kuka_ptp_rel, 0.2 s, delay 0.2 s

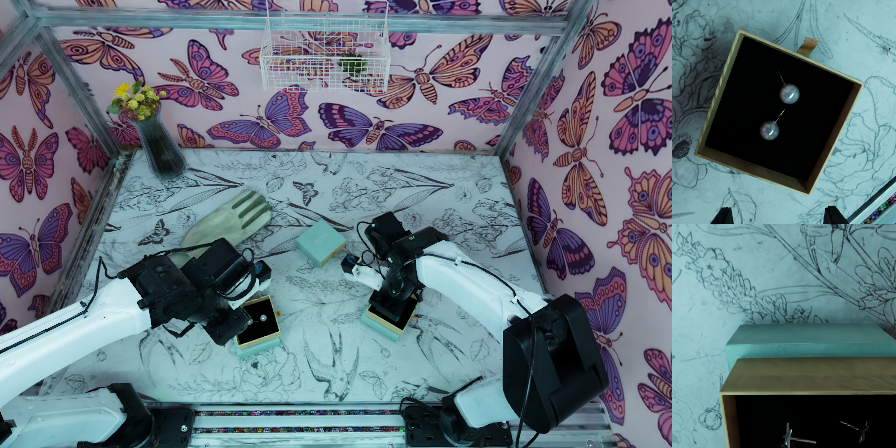R joints 28 85 56 -57 -3 -30, 223 -176 86, 3 9 -100, 85 -53 -2, 0. L joints -46 72 55 -59 -1 1, 172 125 131, 16 -17 -97, -73 -68 -1, 44. Camera -93 -48 851, 56 -3 -83, -1 -100 3

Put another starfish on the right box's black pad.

R: PTP_REL {A1 0.05, A2 -0.12, A3 -0.23, A4 0.24, A5 0.06, A6 0.10}
R: GRIP(22.0)
L: GRIP(44.8)
